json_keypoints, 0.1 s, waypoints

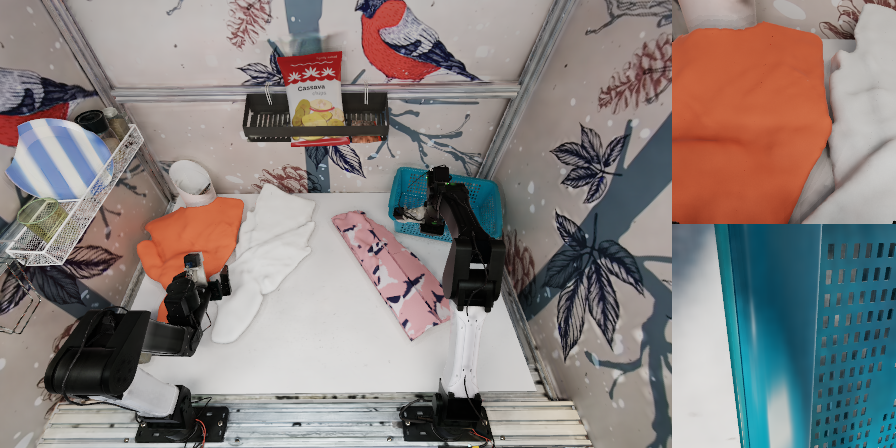R 519 -346 86, 31 -9 -95, 92 -24 32, 13. L 367 313 86, 95 7 -30, 7 -100 -2, 90. Camera -120 -56 879, 64 0 -77, 0 -100 -1
{"right": {"points": [481.8, -336.2, 199.3, 504.2, -342.6, 80.5, 534.1, -350.3, 91.0]}, "left": {"points": [252.7, 304.5, 121.6, 370.7, 258.2, 85.1, 363.3, 367.5, 87.1]}}

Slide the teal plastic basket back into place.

{"right": {"points": [482.0, -336.0, 199.7, 489.9, -338.6, 75.7, 549.2, -355.3, 96.9]}, "left": {"points": [252.7, 304.4, 121.6, 370.8, 258.2, 85.2, 363.4, 367.5, 87.3]}}
